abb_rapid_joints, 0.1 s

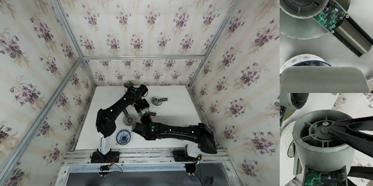R joints 72 95 70 -42 61 -54, 238 -10 204, 90 -6 -43, 41 44 80, 36. L joints -38 112 109 -75 18 -63, 296 9 189, -3 -35 -94, 40 -86 31, 57. Camera -122 58 896, 65 -2 -76, -2 -100 1
T_ROB_R: MoveAbsJ [72.2,94.7,70.0,-41.5,61.2,-54.4], vmax, fine, tool0;
T_ROB_R: g_MoveTo 35.7;
T_ROB_L: MoveAbsJ [-38.1,112.3,108.8,-74.8,17.7,-63.2], vmax, fine, tool0;
T_ROB_L: g_MoveTo 56.9;

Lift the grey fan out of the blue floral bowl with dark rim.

T_ROB_R: MoveAbsJ [72.3,94.9,70.0,-41.9,60.8,-53.8], vmax, fine, tool0;
T_ROB_R: g_MoveTo 0.0;
T_ROB_L: g_MoveTo 15.9;
